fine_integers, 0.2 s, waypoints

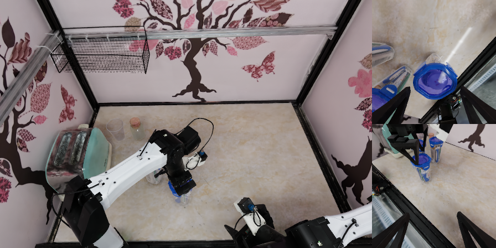R 71 -95 187, 63 51 -58, 63 -78 1, 87. L 208 88 167, 4 -8 -100, -87 -50 1, 92. Camera -125 51 882, 64 1 -77, -1 -100 -2
7079,-9454,18655,-24115,-8574,-12394,8685,20839,8766,16689,26741,-15427,1180,9200

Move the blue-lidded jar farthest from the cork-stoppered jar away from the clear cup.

7018,-9449,18564,-24028,-8672,-12268,8568,20859,8824,16523,26752,-15362,1166,9200
